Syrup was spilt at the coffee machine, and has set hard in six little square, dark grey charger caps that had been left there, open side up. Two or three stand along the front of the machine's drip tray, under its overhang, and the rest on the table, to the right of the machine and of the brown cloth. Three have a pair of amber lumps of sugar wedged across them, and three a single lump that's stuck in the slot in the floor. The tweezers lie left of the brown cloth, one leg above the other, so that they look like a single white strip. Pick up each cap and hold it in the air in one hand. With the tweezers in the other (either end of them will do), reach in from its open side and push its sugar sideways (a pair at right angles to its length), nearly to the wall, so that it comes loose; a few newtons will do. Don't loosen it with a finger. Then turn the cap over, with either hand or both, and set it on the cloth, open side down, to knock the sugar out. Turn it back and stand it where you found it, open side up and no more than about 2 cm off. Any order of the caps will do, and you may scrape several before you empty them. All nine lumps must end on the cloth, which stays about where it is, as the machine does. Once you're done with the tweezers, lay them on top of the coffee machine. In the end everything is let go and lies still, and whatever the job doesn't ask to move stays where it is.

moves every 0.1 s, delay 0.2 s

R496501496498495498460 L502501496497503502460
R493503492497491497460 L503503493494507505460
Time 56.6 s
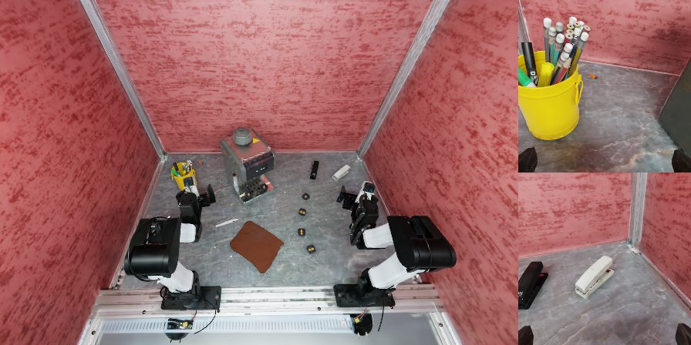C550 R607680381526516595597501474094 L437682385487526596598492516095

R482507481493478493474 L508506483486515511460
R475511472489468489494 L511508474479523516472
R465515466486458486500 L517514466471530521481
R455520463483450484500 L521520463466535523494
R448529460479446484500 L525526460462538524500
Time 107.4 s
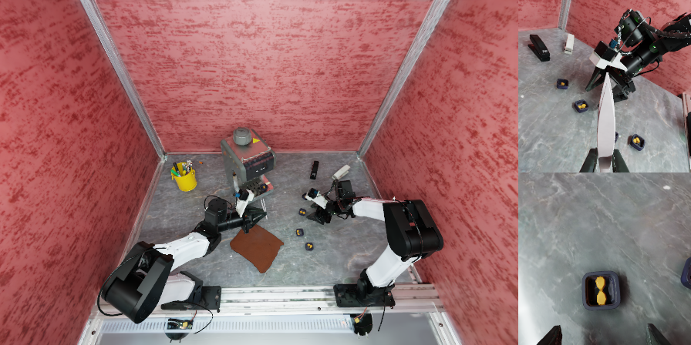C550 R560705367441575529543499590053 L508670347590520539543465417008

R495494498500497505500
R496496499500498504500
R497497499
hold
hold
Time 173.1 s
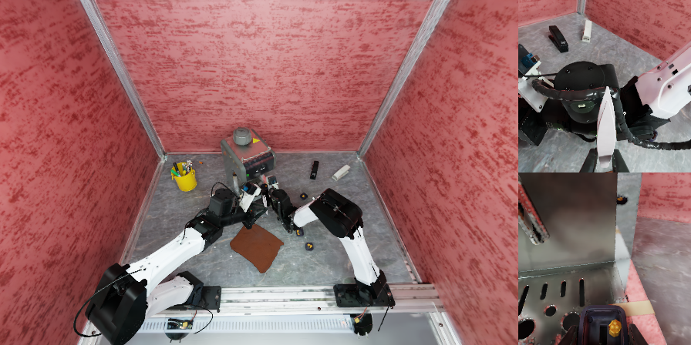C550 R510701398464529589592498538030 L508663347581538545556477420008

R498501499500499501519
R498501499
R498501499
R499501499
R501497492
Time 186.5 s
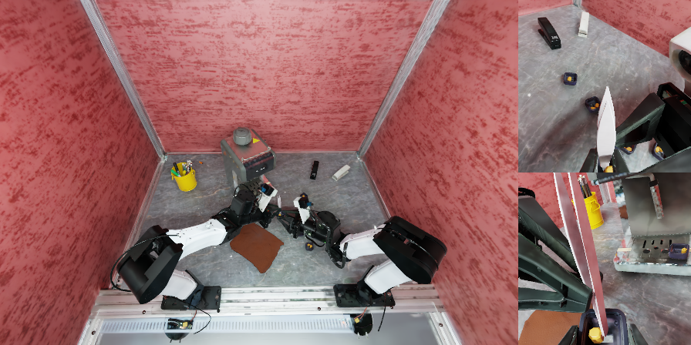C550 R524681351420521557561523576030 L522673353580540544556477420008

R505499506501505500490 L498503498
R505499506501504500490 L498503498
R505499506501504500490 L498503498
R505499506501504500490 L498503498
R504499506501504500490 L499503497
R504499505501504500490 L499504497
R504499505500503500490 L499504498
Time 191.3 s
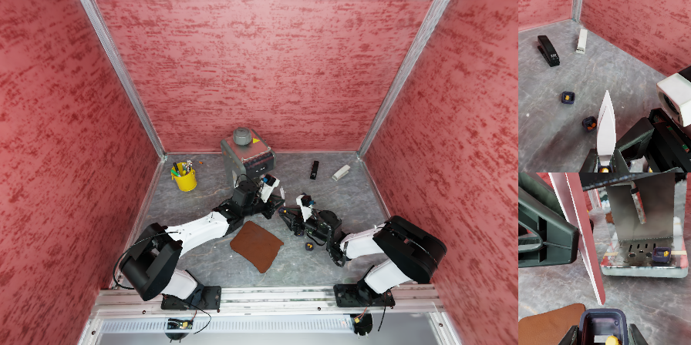C550 R527681354424520562565522573030 L525664357582536544554474420008

L454483474499501504492
L446482482493499501492
L448486488486498497492
L458490506473496489492
L465487518464494482492
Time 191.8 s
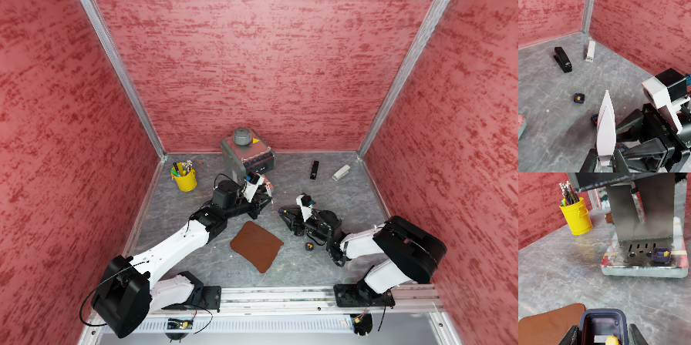C550 R527681354424520562565522573030 L510653353580532550559474423008

L471475527460492474492
L474467531460491469492
L474466531459490466492
L474465533458489465492
L473463534458489465492
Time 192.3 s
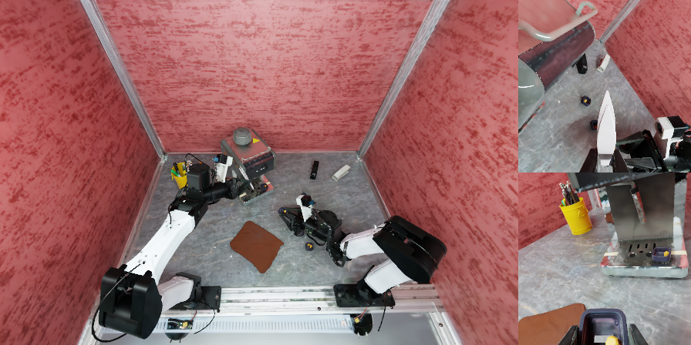C550 R527681354424520562565522573030 L491644366578530554558435451008

L472461536458488464492
L475466536459489467492
L479471535460489469492
L495484535464491477492
L508495536467492484492
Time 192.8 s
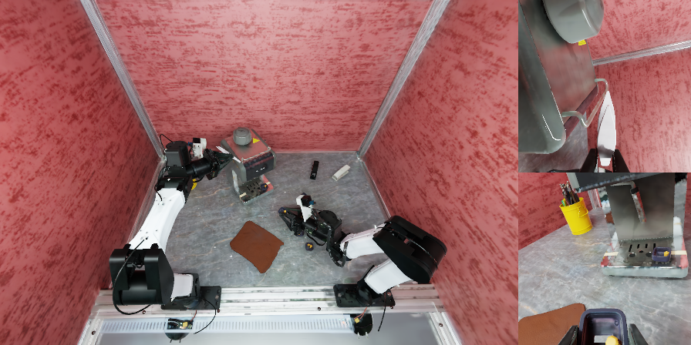C550 R527681354424520562565522573030 L476629383577521561528404497008

L524509535472495495492
L535520534477497503492
L535531527480498508492
L529538522483497511492
L516540515485497511492
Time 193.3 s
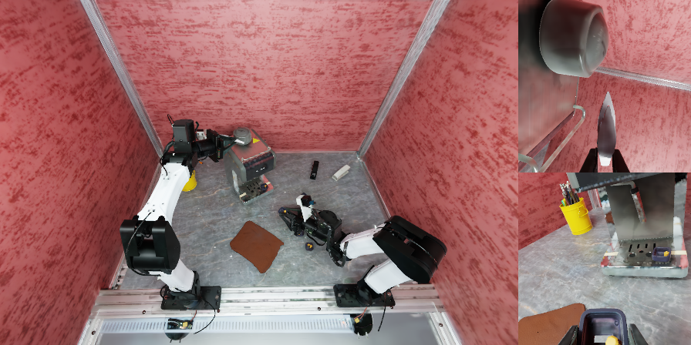C550 R527681354424520562565522573030 L480624396575527560513404526008

L509538510489498511492
L504532505491499509492
L503527503493500508492
L504518502496501506492
L505512502498502504492
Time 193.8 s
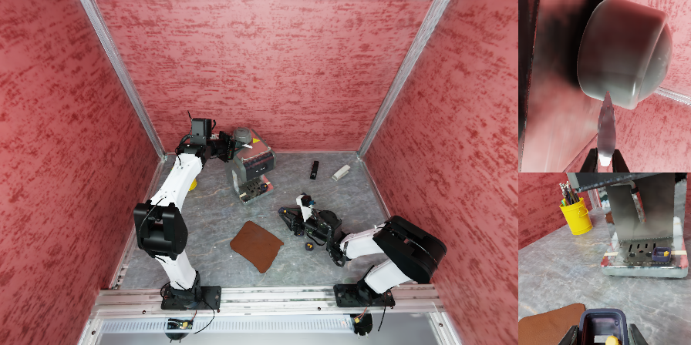C550 R527681354424520562565522573030 L487636402569544557522412542008

L505508501498502503492
L505508502498502502492
L505507501498502502492
L505508501498502502492
L504507501
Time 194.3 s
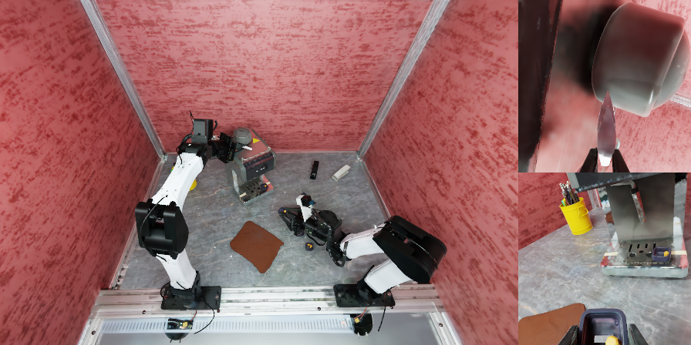C550 R527681354424520562565522573030 L487638403568548556524413544008

L502504500
hold
hold
hold
hold
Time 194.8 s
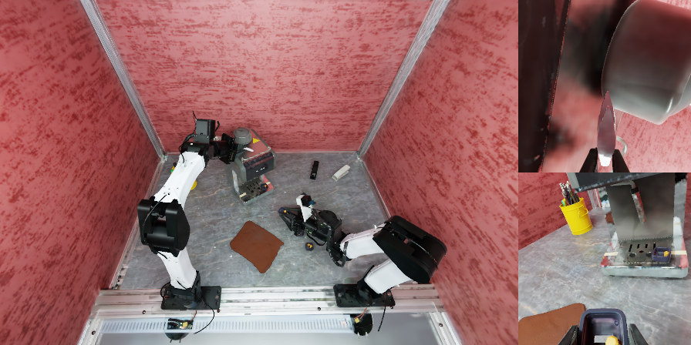C550 R527681354424520562565522573030 L488640403568550554527415545008

hold
L500499500501500499514
L500499500501500499512
L500500500501500499510
hold
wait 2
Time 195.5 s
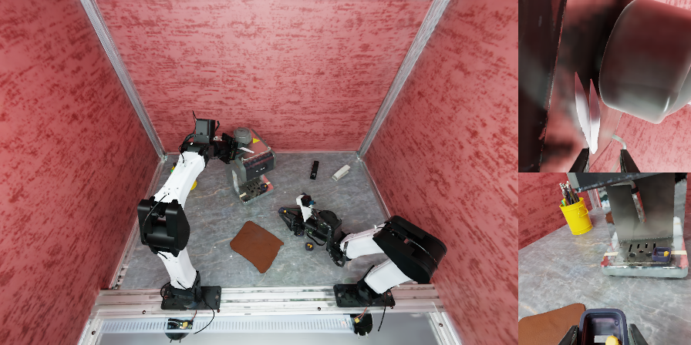C550 R527681354424520562565522573030 L488639403568549554527414545020

L495496495501500497500
L490489491503500494500
L482477484507500489500
L474466478511500486500
L462466470513501484500
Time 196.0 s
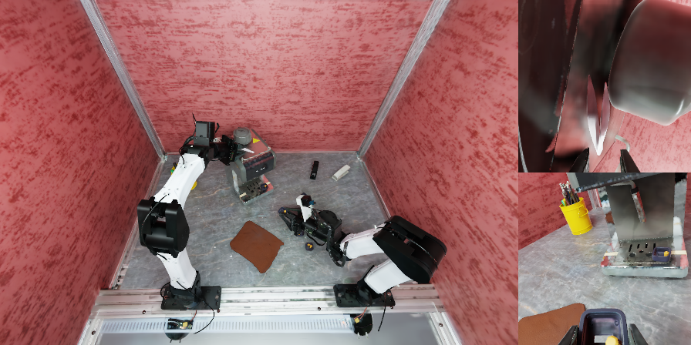C550 R527681354424520562565522573030 L487641402569547554525414544020

L456469464515502484500
L463481459518505488500
L475490457522507493500
R500498501497502503490 L502501455531512502534
R501497501494505507490 L521508454539514509534
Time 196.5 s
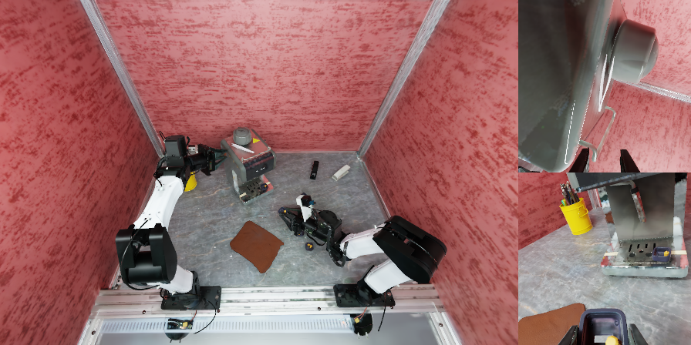C550 R527681354424520562565522573030 L469636389573529563509406532020

R503493503485511517490 L535512456547515516519
R504489505479516525490 L541513459552515519500
R507484507473522533490 L542513461556514521500
R509480509471525537490 L540514464558511521500
R511478510469527540490 L538515465559509521500
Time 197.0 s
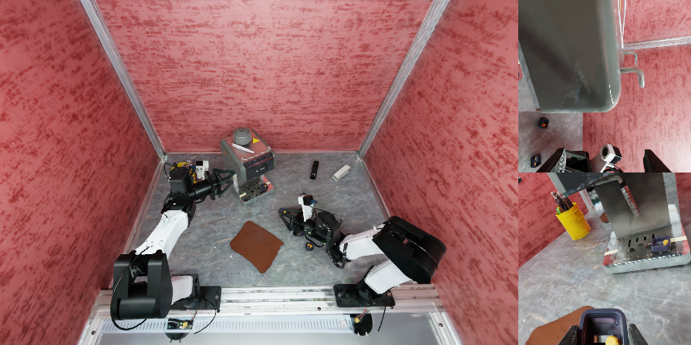C550 R526682354426521564567537565030 L478647371580516557521402498053

R512479512468528540490 L538514466560508521500
R511481512469527538490 L537515467560508520500
R509480513471526536490 L537517469559507520500
R505484508476521530490 L538520477553505517500
R501488503480516524490 L540520483549504515500
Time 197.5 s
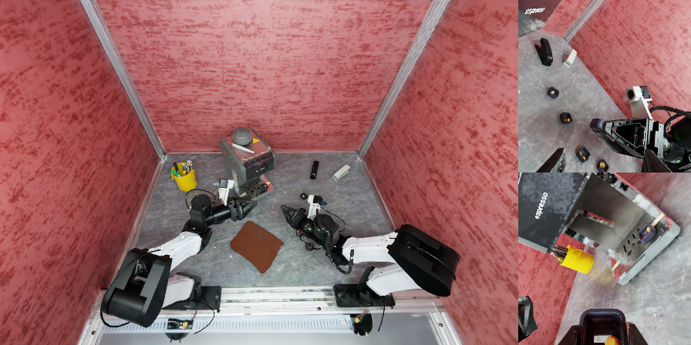C550 R528676355439521577551584518030 L499661351590507543537435434053

R496492497487509515490 L540514499538500510500
R493492495492504509490 L538508511528497505500
R495489497497502506490 L527498518519495501500
R497486501500502505490 L520489521515494498500
R499484504502503504490 L509486516511495497500
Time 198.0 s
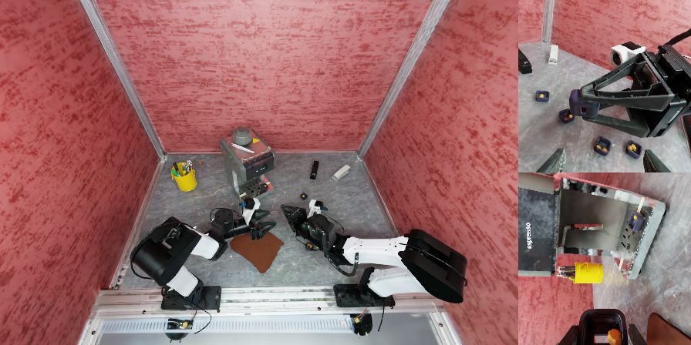C550 R527676354444527578534594491030 L516675344593509535536473411053

R499484504503502503490 L505490510507496498500
R498483504503502503490 L502494507504497499500
R498483504504502503490 L502495506503498499500
R498485503503502503490 L502496506503498499500
R500491502502501502490 L502496505503498499500
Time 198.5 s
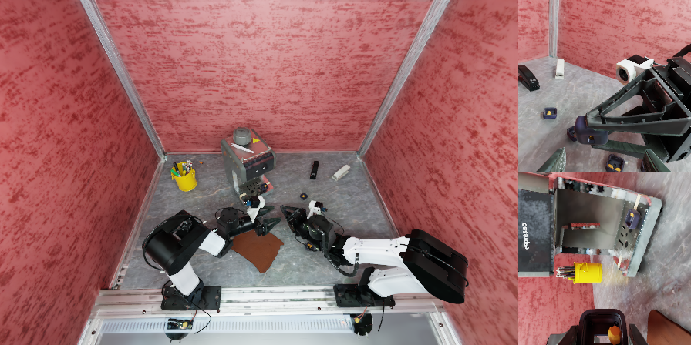C550 R527675353445528579532594489030 L520673347592504539539481410053

R500495501 L502497505
R500498501 L501498503
L501499502
hold
hold
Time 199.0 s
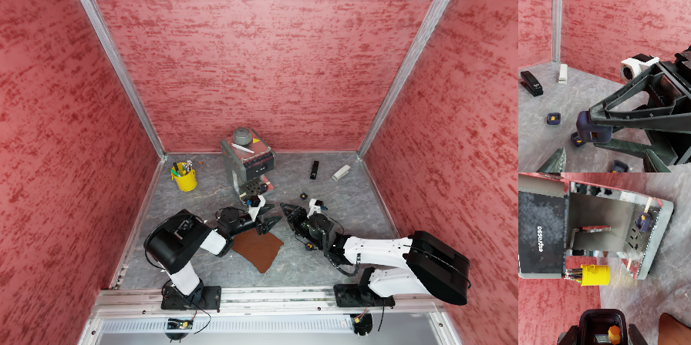C550 R526672354445525580530595491030 L520671349592502540540483410053

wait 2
R494498498501498500490
R488497495500496500490
R484497492500495500490
R482499489500494499490
R485504488499494498490
R489508489499495497490
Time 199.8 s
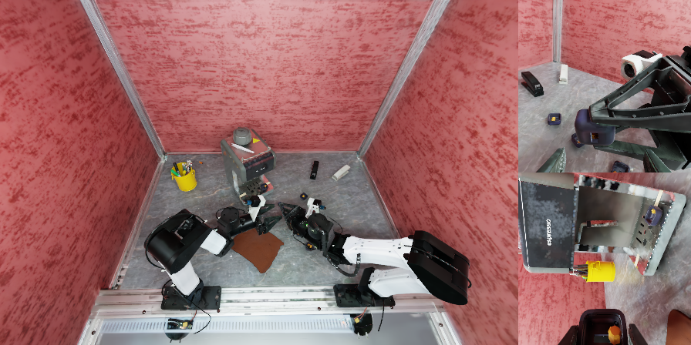C550 R523669353442523579528596493030 L520672349591502540540483410053

R493509493499497497490
R494509494498497497490
R494508494498496497490 L500500500499500501490
R494508495498496498490 L500500500499500501490
R495508495498496498490 L499501500499500501494
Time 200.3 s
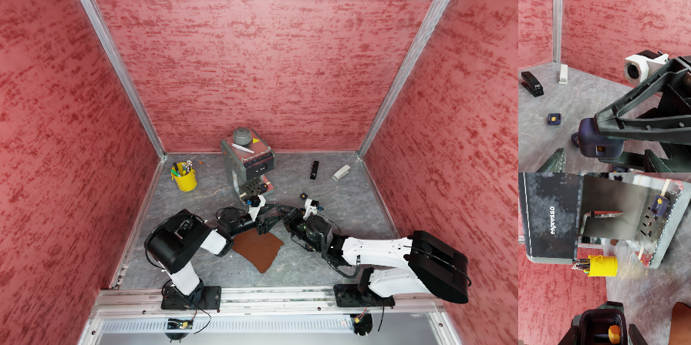C550 R521669351441522578529596494030 L520672349591502540540483410052

R495507496499497498490
R496506496499497498490
R497504497
R500502500 L499498500500500500477
L499498500501500499477
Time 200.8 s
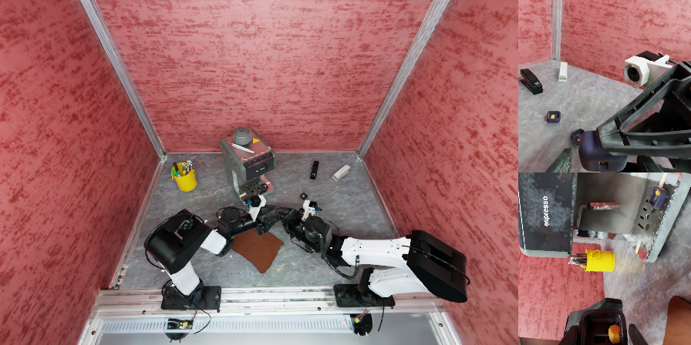C550 R520670349439524575530595494030 L520672349592504540540482410044

R501502501 L499499500501500499487
R502502501 L500499499501500499492
R502502501 L500499499501500499492
R501502501 L500499499501500499492
R501501500500500499537
R501502500500500499537
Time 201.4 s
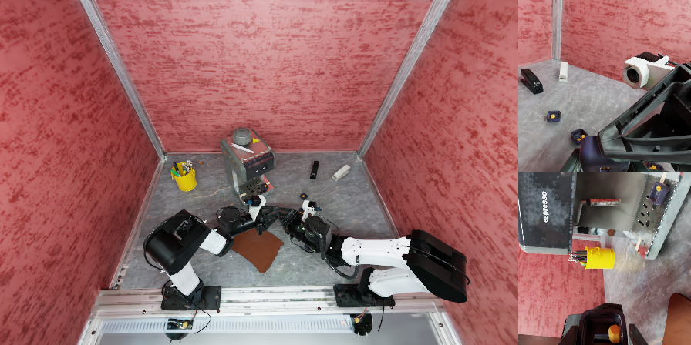C550 R519671349438524575530595494030 L520672349591504540540482410030

R507499493500501499524
R512497485 L500504500
R531493479 L499506500
R549492475 L499506500
R559498481 L494510495499503504490
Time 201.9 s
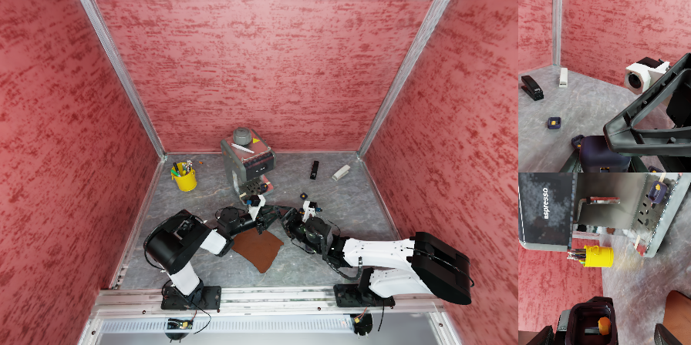C550 R520669347437524574531595495065 L520670349592501540540484410030

R559505488498502498500 L490515491500505507490
R544515493496500495500 L477530479503512514490
R528521492494498494500 L466540469507518520490
R511521491494496494500 L461544462507520524490
R504521493494496495500 L464546457506522526490
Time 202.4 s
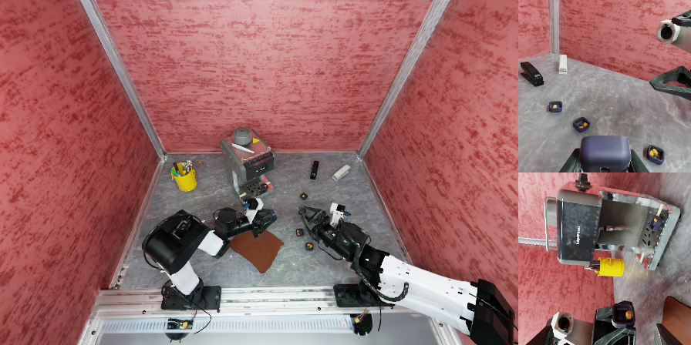C550 R541661342440517578525597499065 L515677347592509537538487409030

R502517495496497497500 L472543459502519524490
R502512497497499499500 L477542462498515522490
R502509497 L481540466494511520490
R502507498 L482535471493507518490
R502506498 L481532474492505524490
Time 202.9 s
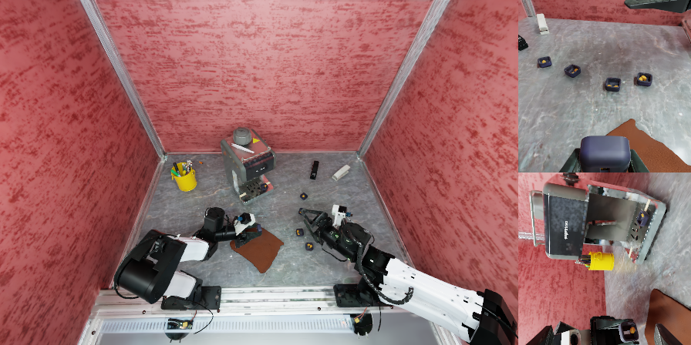C550 R543665341438522576529596496065 L503688338592531525526503403030

R501503499 L480532477491503531490
L484525483491502538490
L488519488490501542490
L487517489489500546490
L483517490489498548490
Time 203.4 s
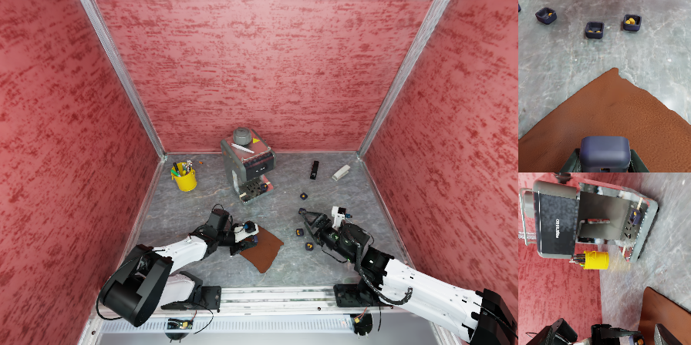C550 R543667340439525575531595494065 L499698330578561517519504402030

L478520489488496551490
L475518489488495554490
L472514490489494555490
L470510491490494555490
L467506490491494550490
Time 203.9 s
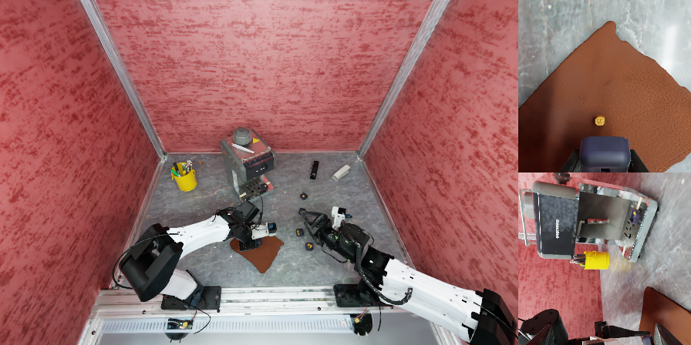C550 R543667340439525575530595494065 L501702330535593508514503401030

L466502489492495545490
L467498488493496535490
L471494488495496527490
L476492489496497519490
L481491490496498513490
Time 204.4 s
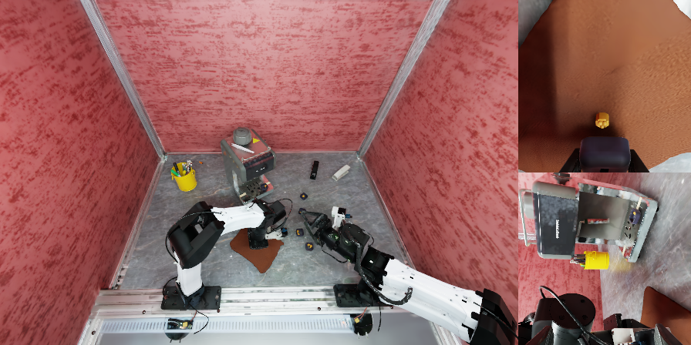C550 R543667340439525575530595494065 L498707330487599500516502401030

L485491491497498509490
L487492492497498507490
L489492493497498507490
L489492493497499506490
L490494493497499506490
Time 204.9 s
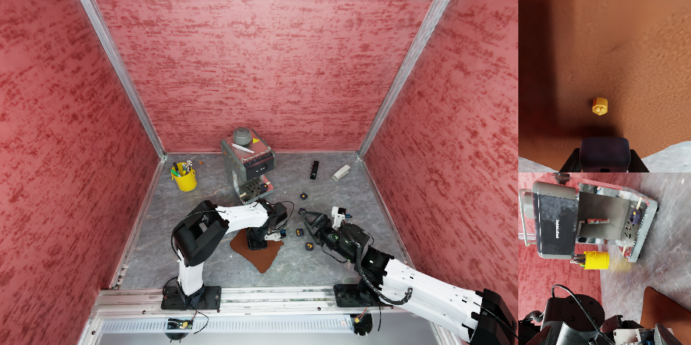C550 R543667340439525575530595494065 L496707329479598498517502401030

L491496493497500505490
L493497495498500504490
L496498497
hold
hold
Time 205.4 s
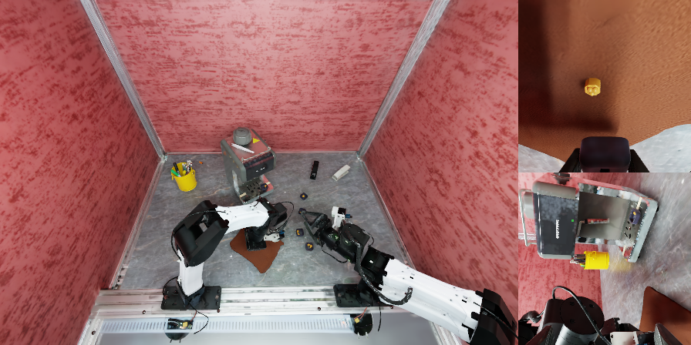C550 R543667340439525575530595494065 L494705328475597496518501402030

hold
hold
L502501501
L502501501
hold
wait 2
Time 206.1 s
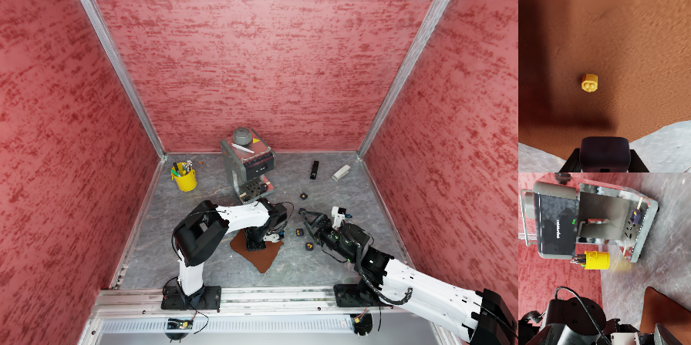C550 R543667341439524575530595494065 L493705327473596495518500402030

L501504501
L501508501
L501512501
L500515500
L499514499
L498513498
L498509498
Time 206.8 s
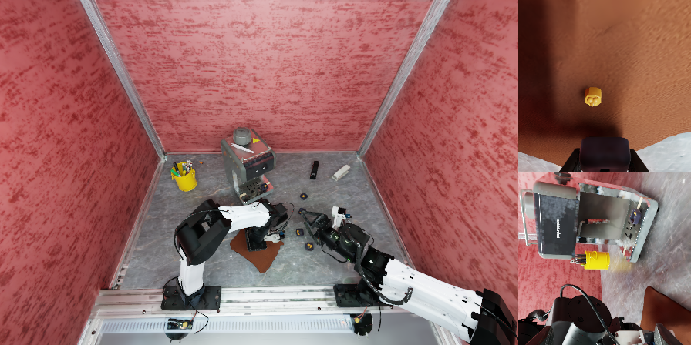C550 R543667341439524575530595494065 L494707328474596496518501402030

L498507498
L497506498500500500514
L497505498499500500509
L496505497499500500506
L496504497
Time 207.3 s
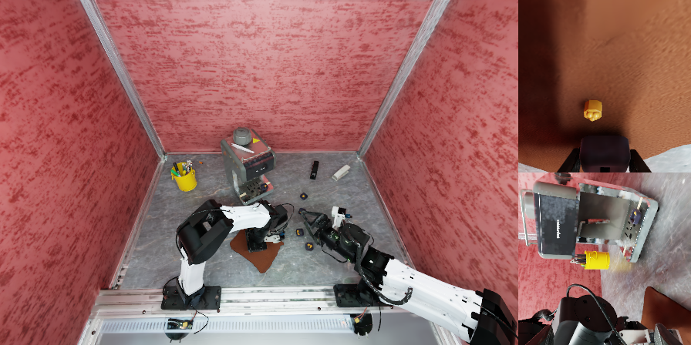C550 R543667341439524575530595494065 L494709328475597496518501402036

L497503498
hold
hold
hold
hold
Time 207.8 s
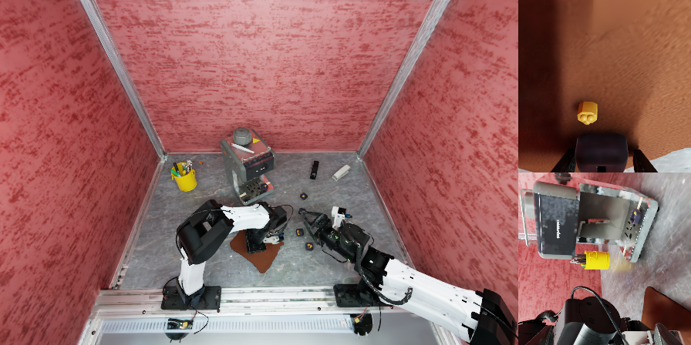C550 R543667341439524575530595494065 L493710328474596496518501402039

L499500499500500500482
L500500499500500500482
L500500500500500500490
L500499500500500500492
L500499500500500500492
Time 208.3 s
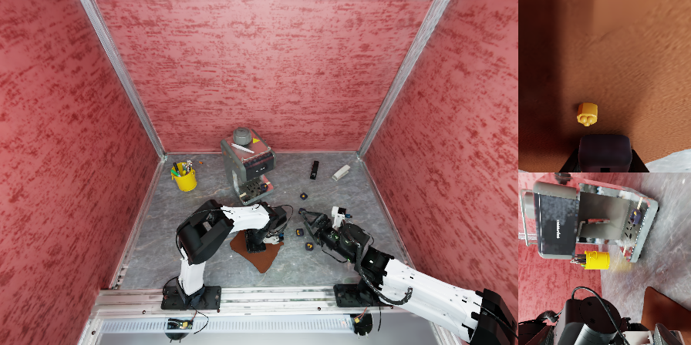C550 R543667341439524575530595494065 L493710327474596496518501402030

L500499500500500500492
L500491500
L500482500
L502471501501500495490
L504461503502500490490
L510459507504500477490
L513463509505500467490
L516469510506501458490
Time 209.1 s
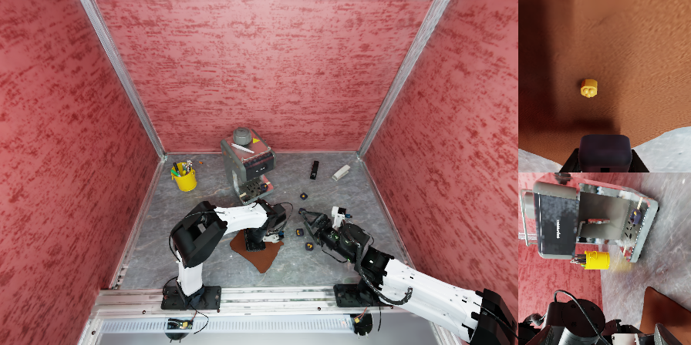C550 R543667341439524575530595494065 L494704328479598497518501402030

L522472511507502452490
L532471516508503447490
L540467519510502444490
L545463522512501443490
L549458524513499442490
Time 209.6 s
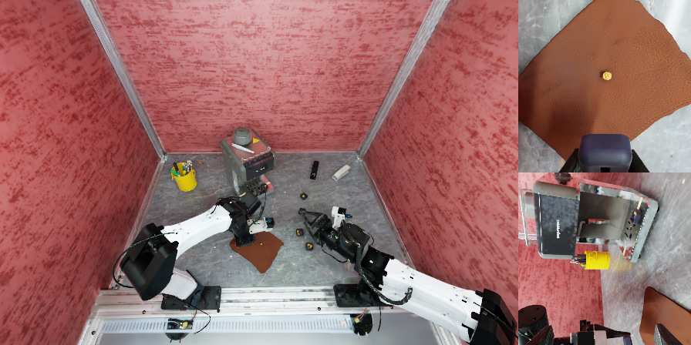C550 R543667341439524575530595494065 L494694330527596505524499403030

R494500501 L552452528514497441490
R487500502 L553447531514494439490
R473498504 L552442534514491440490
R461497507 L551436536514488440490
R459489511502503503500 L547435536513487444490
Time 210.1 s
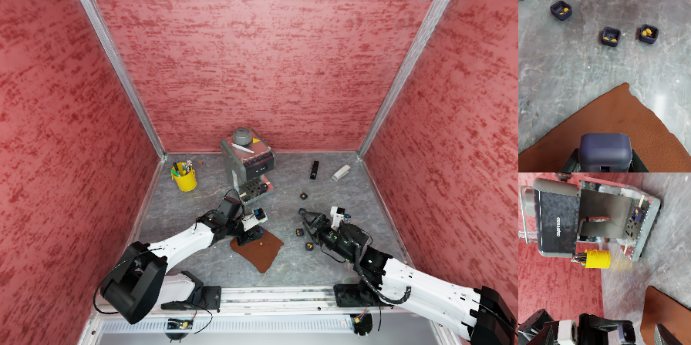C550 R541668340438525574531595494065 L505690336574564519531492405030

R462478514505505506500 L543436533513487447490
R474474513506506508500 L536438526513489453490
R482474511505505508500 L528439521513490459490
R491481508503505507500 L518443517512492467490
R495486506502504505500 L510448512512494475490
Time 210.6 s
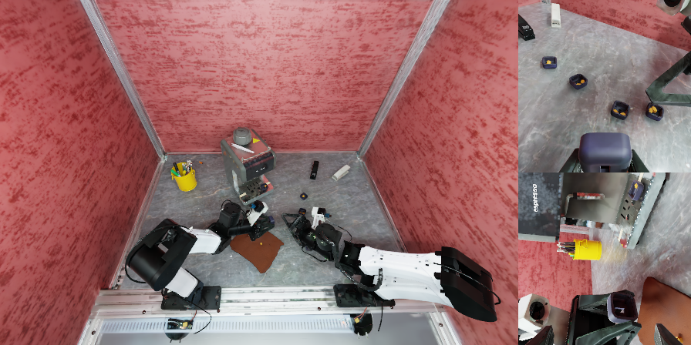C550 R527672341437529572536593493065 L516685345590530533539482410030

R496489504501503504500 L504454508511496483490
R497490504501502503500 L502467505509498488490
R497491504501502503500 L502477502507499492490
R497491504501502503500 L501480502506499493490
R497493503 L501485501505499495490
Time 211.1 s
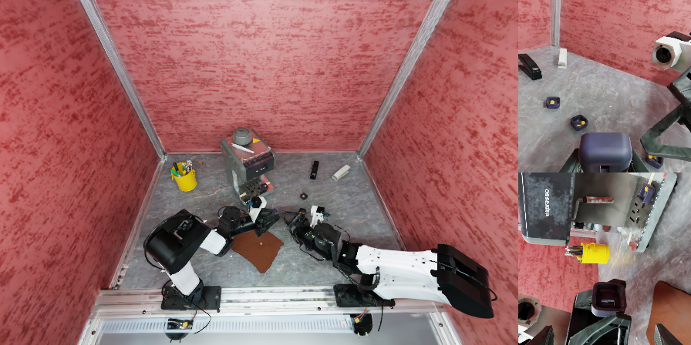C550 R525670342438526574533594494065 L520676348592509539540480411030

R498495502 L501490501504499497490
L501494500
L500498500
hold
hold
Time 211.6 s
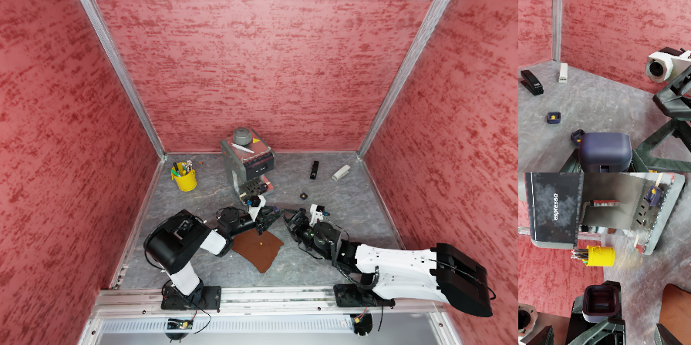C550 R525668343439524575530595494065 L520672349591503540540483410030

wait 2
R495499502
R491497505
R488498509
R488500511
R490503511
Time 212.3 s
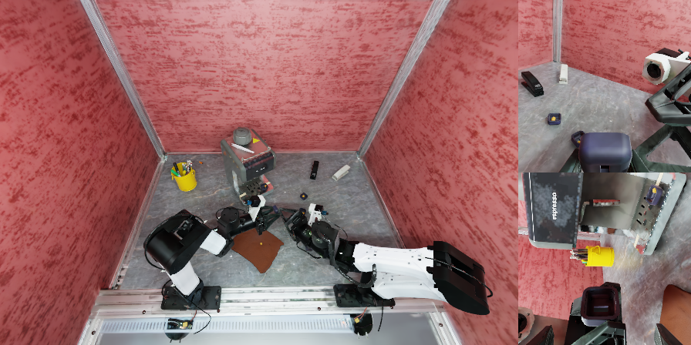C550 R523668344439525575531595494065 L520671349591502540540483410030

R492504509
R496501507500499501495
R498498504501499501495
R499497501
R499498501
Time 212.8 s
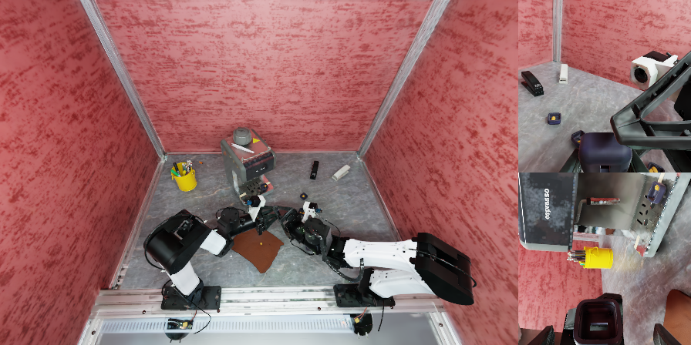C550 R519669347439525575531595493062 L520672349591503540540483410030

hold
hold
R500500500500499500485
R500501500500499499485
R500501500500499499492
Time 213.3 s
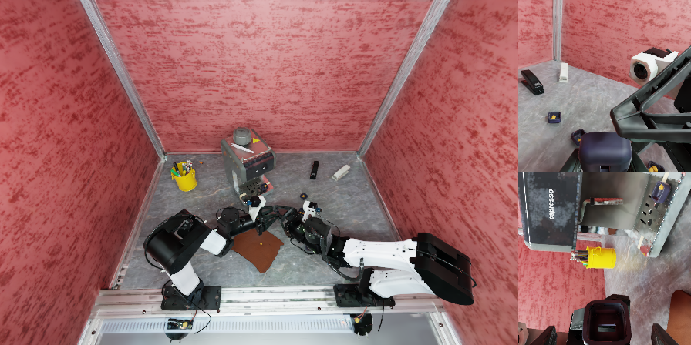C550 R519669347439524575530595494058 L520672349591503540540483410030

hold
hold
hold
R500501500500500500475
R500501500500500500475
